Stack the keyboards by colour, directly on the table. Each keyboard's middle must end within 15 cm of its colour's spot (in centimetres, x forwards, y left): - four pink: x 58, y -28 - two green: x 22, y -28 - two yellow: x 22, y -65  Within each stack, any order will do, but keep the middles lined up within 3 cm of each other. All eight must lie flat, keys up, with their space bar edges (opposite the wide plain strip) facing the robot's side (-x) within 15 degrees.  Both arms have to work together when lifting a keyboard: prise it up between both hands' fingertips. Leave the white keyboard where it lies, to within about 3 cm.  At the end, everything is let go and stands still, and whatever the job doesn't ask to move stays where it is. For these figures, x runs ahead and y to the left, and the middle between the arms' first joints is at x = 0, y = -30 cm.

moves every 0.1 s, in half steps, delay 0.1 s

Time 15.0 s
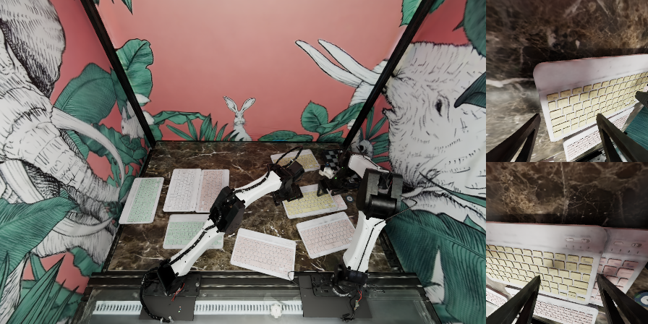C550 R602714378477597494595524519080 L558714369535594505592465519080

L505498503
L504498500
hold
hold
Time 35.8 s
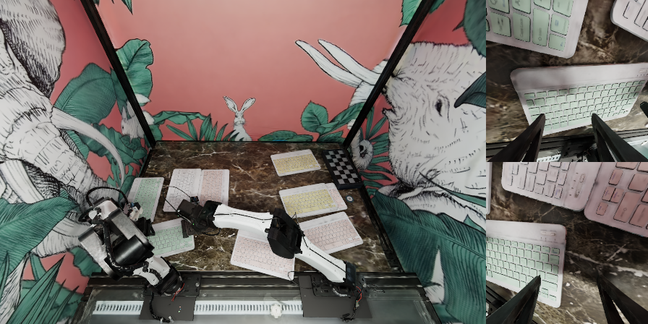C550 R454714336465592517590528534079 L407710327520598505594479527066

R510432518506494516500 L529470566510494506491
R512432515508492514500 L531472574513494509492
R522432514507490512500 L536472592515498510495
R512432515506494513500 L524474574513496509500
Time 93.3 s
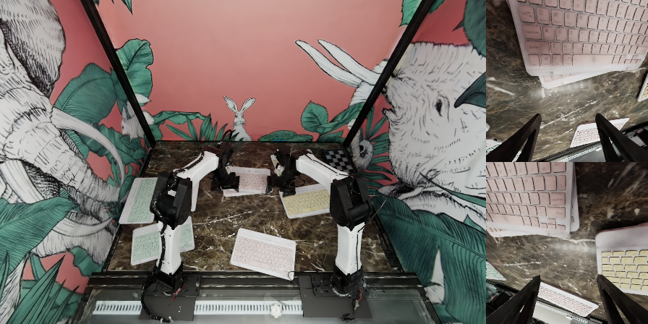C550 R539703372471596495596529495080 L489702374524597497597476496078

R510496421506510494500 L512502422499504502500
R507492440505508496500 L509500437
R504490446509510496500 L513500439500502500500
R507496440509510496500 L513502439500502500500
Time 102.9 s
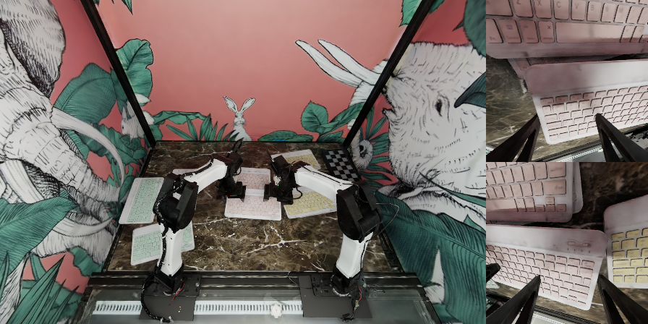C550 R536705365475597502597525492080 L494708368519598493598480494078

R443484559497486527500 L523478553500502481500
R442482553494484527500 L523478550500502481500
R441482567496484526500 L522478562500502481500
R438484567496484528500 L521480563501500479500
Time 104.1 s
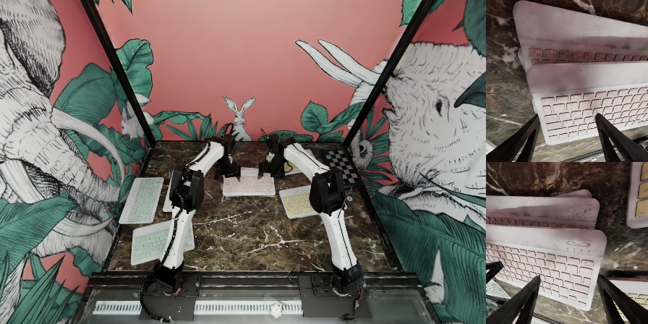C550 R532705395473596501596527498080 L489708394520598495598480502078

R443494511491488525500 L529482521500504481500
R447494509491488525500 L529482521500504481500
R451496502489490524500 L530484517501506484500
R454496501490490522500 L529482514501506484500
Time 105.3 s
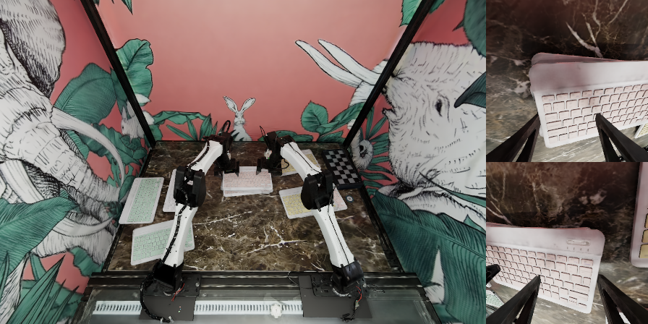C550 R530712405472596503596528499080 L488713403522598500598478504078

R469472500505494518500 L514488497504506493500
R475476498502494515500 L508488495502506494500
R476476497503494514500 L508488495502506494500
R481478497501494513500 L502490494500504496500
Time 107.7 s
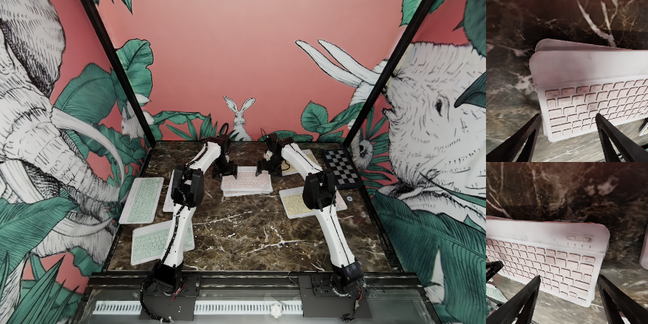C550 R530712403467595501595533501080 L485714400522598497598479504078

L509492513506502499500
L508496510
L506502506
L503506502
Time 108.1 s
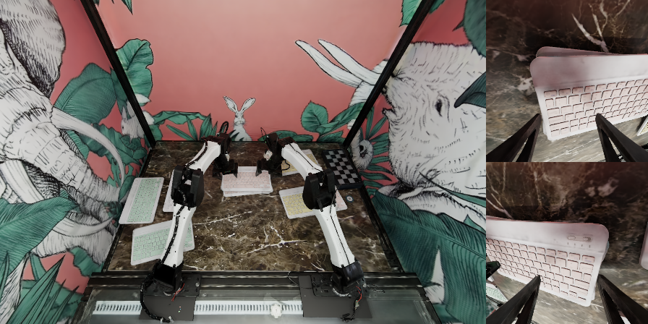C550 R529712403467594501594533501080 L486713402522597499597478503078

L502508501
L502508501
R509492496 L489496498
R519482493 L480486494
R523480491497500498500 L479480492497500501500
R524484489493500496500 L480474490
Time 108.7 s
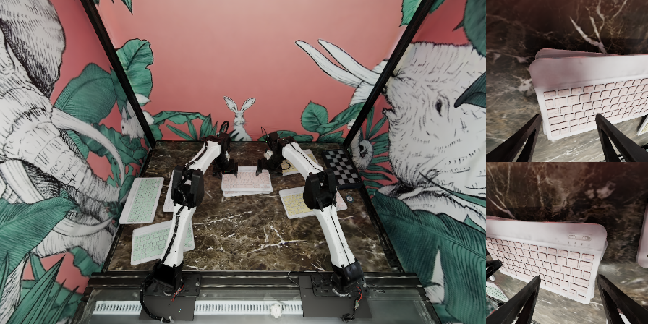C550 R530709404467594502594533502080 L486712402522597499597478502078

R541486481492498495500 L507460481500496500500
R557484474493496493500 L535448475506492502500
R575490465491494492500 L561440468512490500500
R586486462493494493500 L581436462516488501500
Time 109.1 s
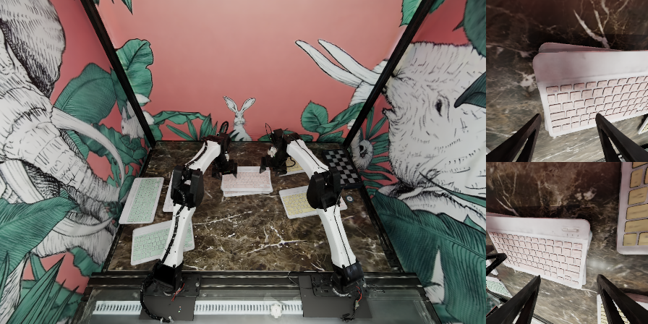C550 R535704402467595502595533502080 L486711400521598498598480503078

R586488465495492492500 L589440464519486500500
R566498471496492495500 L563454479515484498500
R563506472497490493500 L554466482515482498500
R567514469495488492500 L555472481514480500500
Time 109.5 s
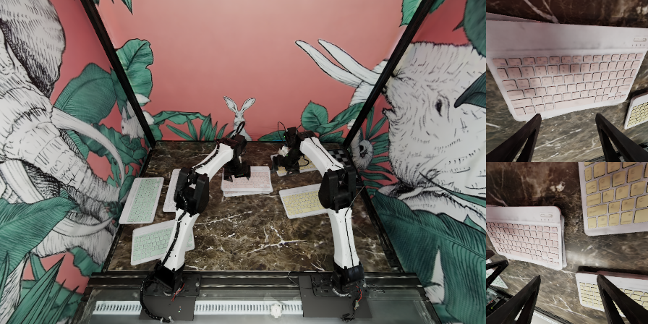C550 R548699399469595501595531503080 L501705393520598504598480501078

R576514466495488492500 L566470475516478501500
R564512477497492493500 L558466480517482499500
R567512476497492493500 L564466477518484497500
R569516473497490493500 L562468478518482497500
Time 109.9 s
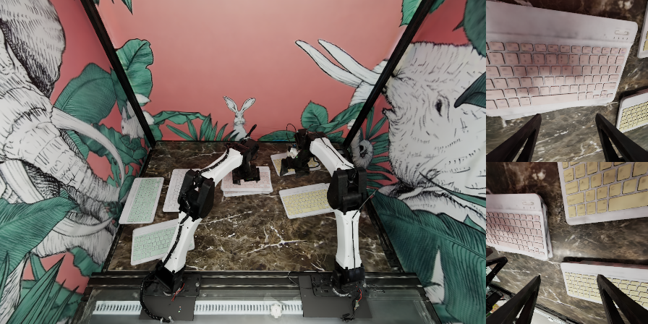C550 R558698395470595499595530506080 L512705389518598510598481505078

R579520465495488492500 L566470478520478498500
R565518473495490492500 L547472485517480499500
R568518475498490492500 L555474481517482499500
R569522470496490491500 L558476480518482497500
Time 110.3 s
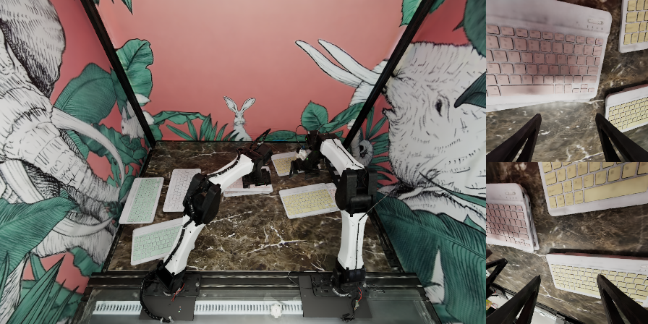C550 R569698392471596499595529508080 L523704384517597517598481508078

R580526461495490492500 L566478478520480498500
R563522472495490492500 L551480487517482496500
R568526472495490492500 L559486485517482496500
R569528470495488492500 L564494489517480499500
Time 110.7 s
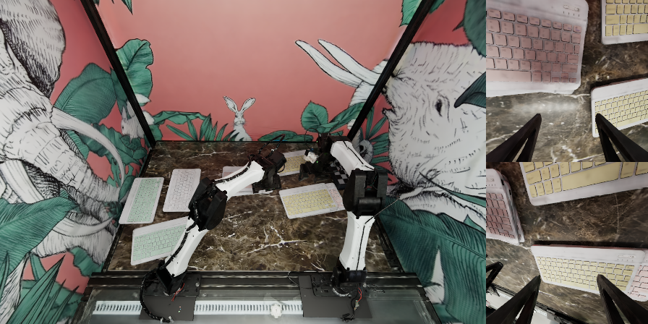C550 R580698388472596498595528511080 L533702379516596524598481510078

R577534461495488492500 L572504487519478500500
R563528469495490492500 L555514488513482501500
R563530472495492492500 L549526479511482505500
R557534474497490493500 L545526486511482505500
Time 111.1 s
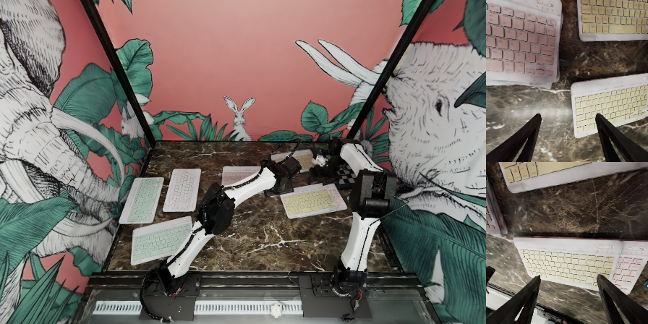C550 R590700385474597497596526514080 L545702375516593532597479512078

R555538469494490494500 L543522492512482503500
R550536470494490494500 L533522493510482504500
R538528477494492494500 L517518492507486504500
R527530479493492496500 L512520493507488504500
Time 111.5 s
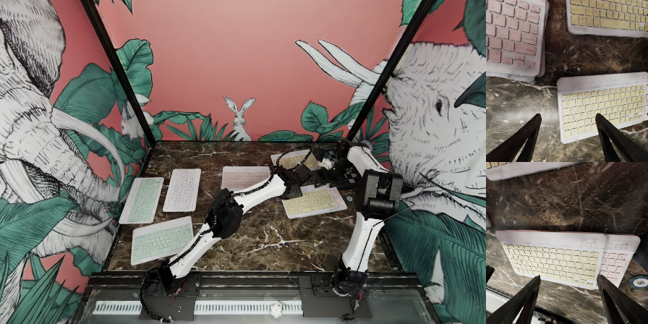C550 R598702382475597497595525517080 L553704373515591538596478516078

R520530480495494497500 L507520497507488504500
R521534478493496496500 L508522498505488503500
R521534478492498497500 L510524499505490503500
R519530481493496496500 L509524496504492505500
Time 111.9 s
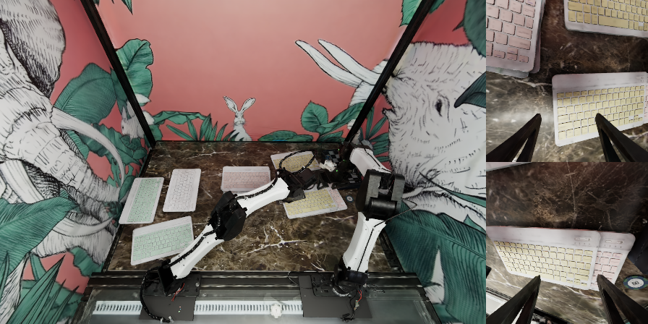C550 R601704381476597497595524519080 L555706372513591540596478518078

R517530480493496496500 L508520495504492505500
R517534477492496497500 L507520497505492503500
R516532479492498497500 L502518497502492504500
R512526481492498497500 L498516499502492504500
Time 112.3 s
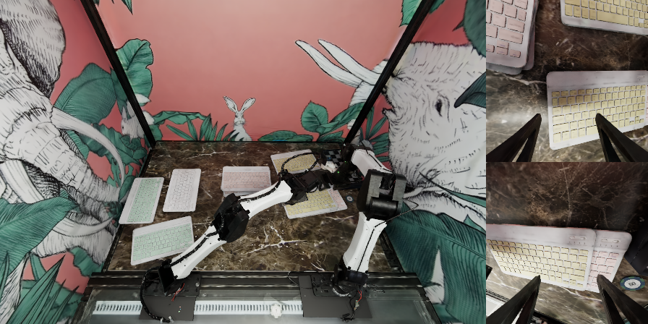C550 R603706381477597497595523520080 L558707371513590541596478518078

R508524484492498497500 L496516502502492504500
R505524482491498499500 L493514500502494504500
R505524482491500499500 L493512500502494504500
R505524482491500499500 L493512500502494504500
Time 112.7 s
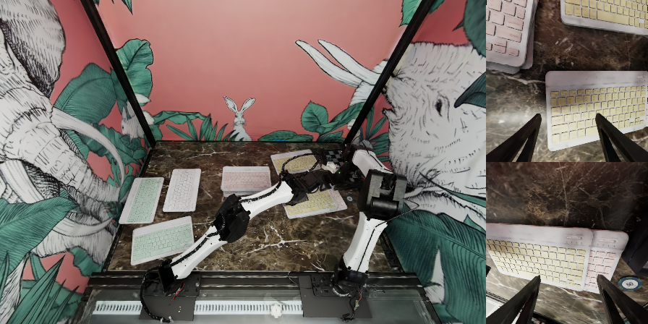C550 R604706381477597497595523521080 L558708371512590542596478519078

R504520483491500499500 L496512500
R502514489494500498500 L496514500
R502512494 L496514500
R499510494 L496508500
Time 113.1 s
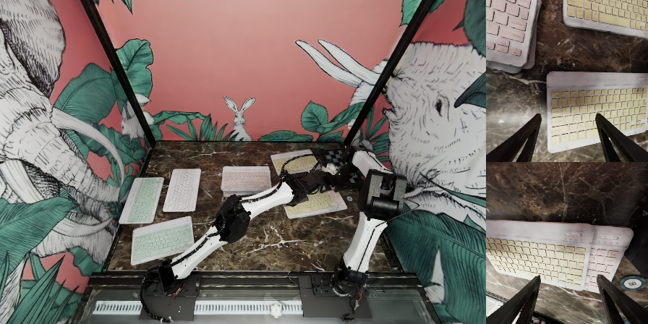C550 R604708379478597495595523520080 L558709371511589543595478521078

R499508497 L498504499
R498508499
R498508499
R498506499
R498506499
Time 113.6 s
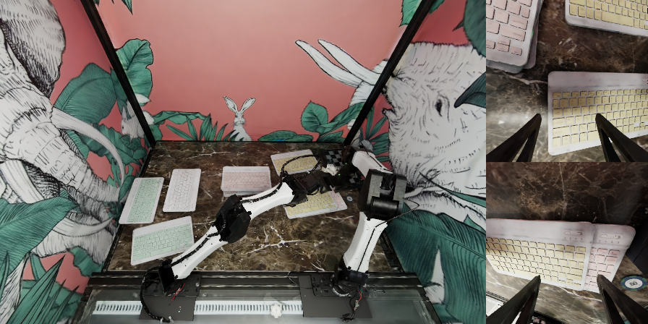C550 R604708379478597495595523520080 L557709371510590543595479521078

R498504499
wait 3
R498514503 L504508500499502497500
R497524508503500499500 L510518499
R497528508 L512522500500502496500
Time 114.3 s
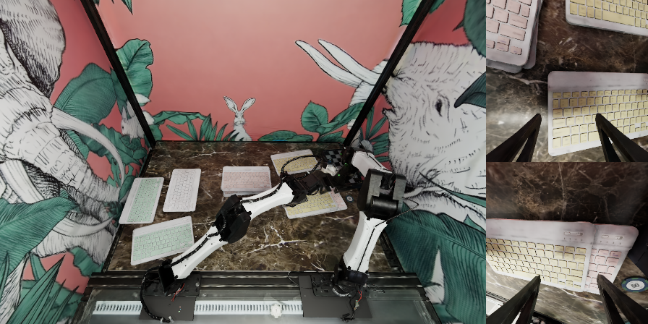C550 R604709379478597494595523520080 L557710371510590543595479522078

R498526506 L512520500
R500518507 L507522500
R500514504 L506516499499502497500
R499512502500502500500 L506508499
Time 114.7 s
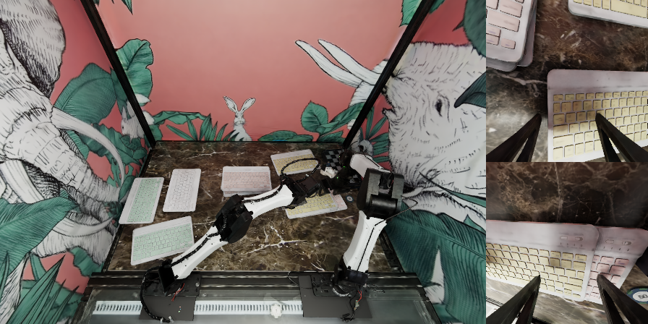C550 R604713379478597494595523520080 L557715371509590543596480522078

R498512499 L507502500
R494508498 L512502500
R489506498 L516496501
R489504498 L516494501
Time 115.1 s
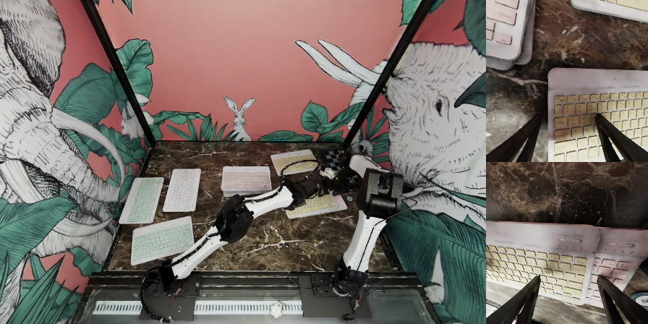C550 R604715379478597494595523520080 L557717371509590543596480522078

R491504499 L513494501
R492504497 L508494498
R492504497 L508494498
R492504497 L508494498
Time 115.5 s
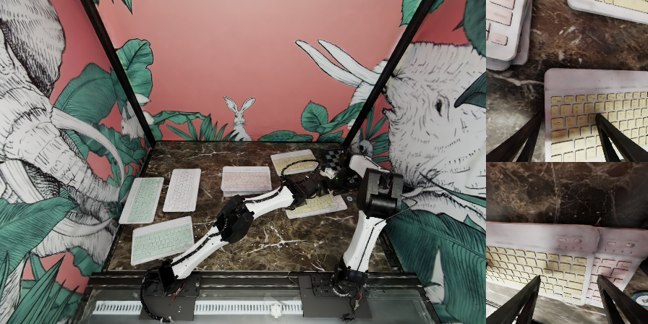C550 R604715379478597494596523519080 L558716371509590543596480521078

R492504497 L508494498
R492504497 L508494498
R492504497 L506496499
R492504497 L506498499
R492504497
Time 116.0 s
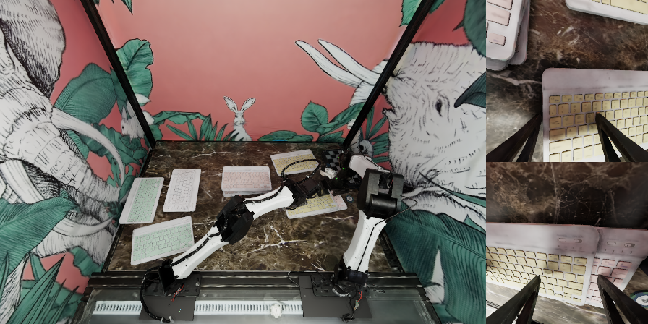C550 R604715379478597494596523519080 L559716371510590543595479521078

R492504497
R492504497
R492504497
R492504497
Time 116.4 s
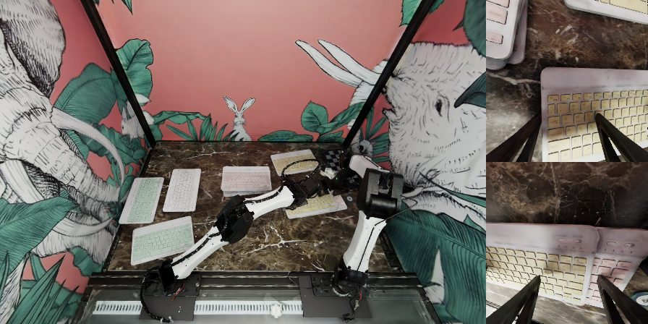C550 R604715379478597494596523519080 L559716371511590543595478521078

R484504495498498503500 L506498502
R477504492 L515498502502500497500
R469502490496498507500 L522498502502502494500
R464502486496498510500 L524502499502502494500
R458492485494496513500 L529484502504502490500
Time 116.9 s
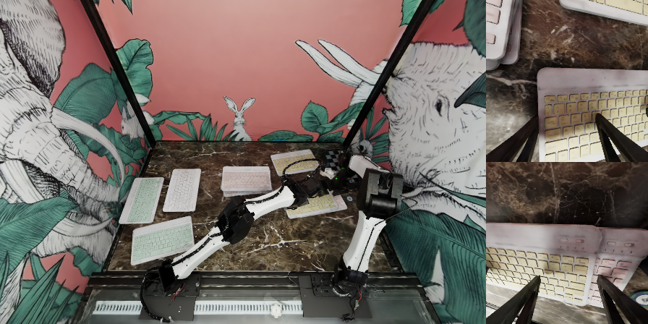C550 R604715379479598495596521518080 L561716371512589543595477521078

R451480483495496516500 L532466502504502486500
R449466479491496518500 L524458499503502488500
R447452476490496520500 L527448498503502488500
R444436465489498521500 L531424492505504484500
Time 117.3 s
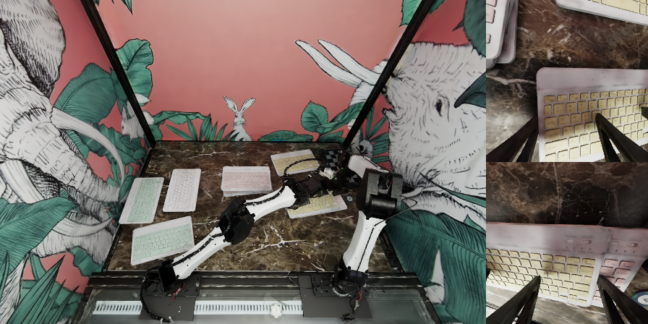C550 R603715378479598494596522519080 L562715371512590543595478520078

R447422457489500521500 L537406486506504480500
R452424467499502521500 L555404488512504470500
R459424483513502517500 L574398492518504461500
R462440474513504517500 L579412484518506457500
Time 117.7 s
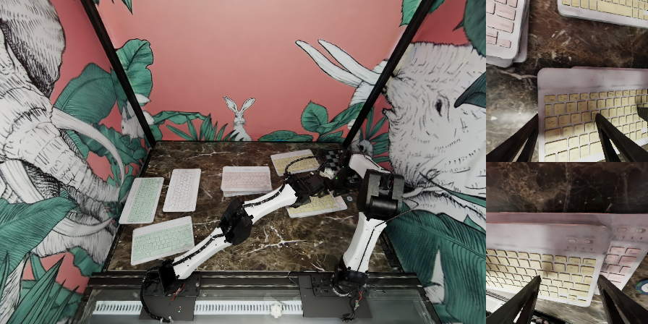C550 R603711375479597491596523518080 L561710369510590542596480520078

R463456457510506518500 L581410473519508455500
R463468436504506519500 L578408455517510454500
R466472426507508519500 L578398448518510452500
R468470420507508519500 L579394443518510452500
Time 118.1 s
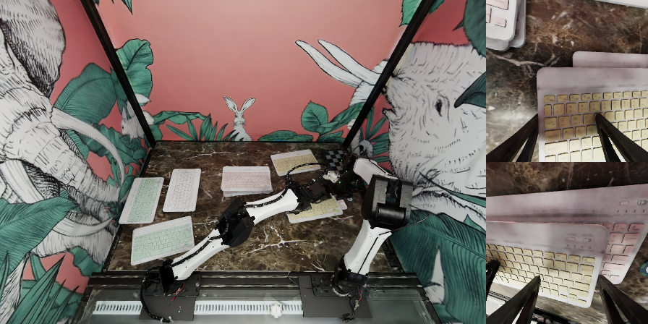C550 R603709368479598494596522515080 L561712362510591541597482517078

R469468419507508519500 L577394442518510452500
R468470435507506519500 L577398454517508454500
R464472430504504519500 L573402456516506453500
R462474426502504520500 L571404455515506455500
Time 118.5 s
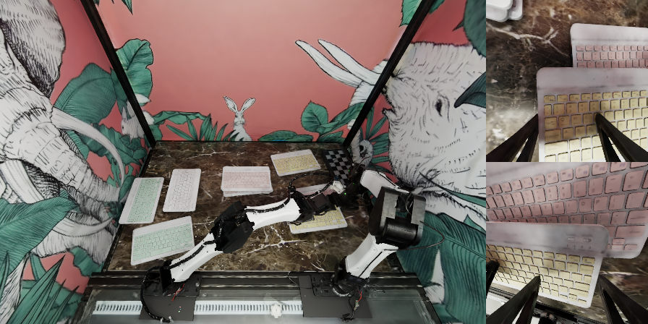C550 R604708354479598496597522510080 L561711351512591540598481512078

R461476413497504519500 L570408450513508454500
R462474438499500521500 L573404468513506454500
R460476432496500521500 L573406468513504454500
R460476422495502523500 L571408462512506455500
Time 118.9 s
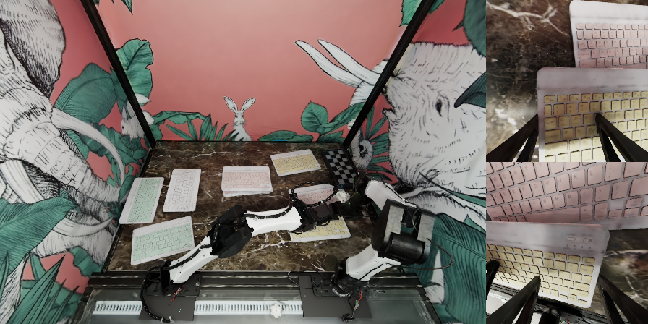C550 R604708344479598497597522506080 L561711342514591540598482508078

R456478401492504523500 L570410450512508455500
R456476401493504522500 L568410441509508456500
R455476403493504522500 L567410443509508456500
R464482437502504520500 L571422455509508456500
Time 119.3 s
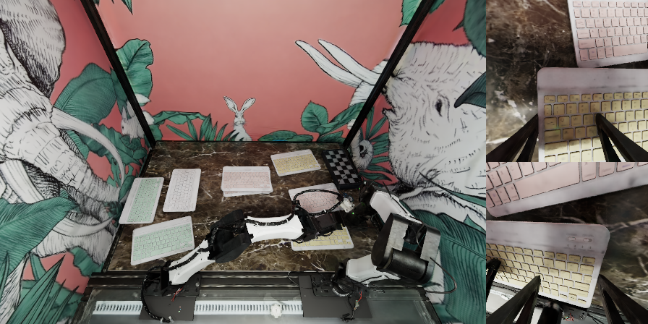C550 R604708333478598497598522502080 L561711333515591539598483504078

R473486468511504516500 L575434465508506458500
R477510492509502515500 L571462486507504459500
R477528507508500514500 L562482499506502464500
R476526508505498515500 L559482504506502464500
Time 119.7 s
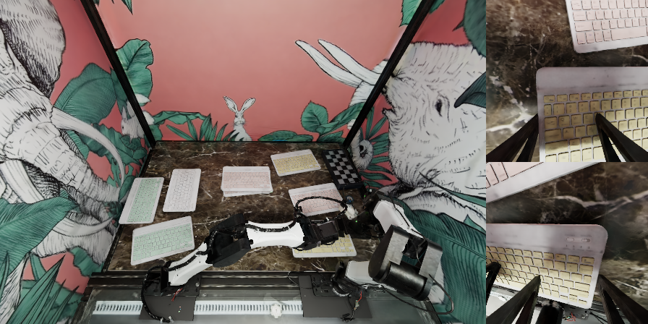C550 R605709327479598499598521499080 L562712328516591538598482501078

R476524504503498514500 L549484505507500471500
R478516500501498513500 L539488506506500475500
R476514497501498513500 L533490504504500479500
R480510494500498512500 L526490504505500482500
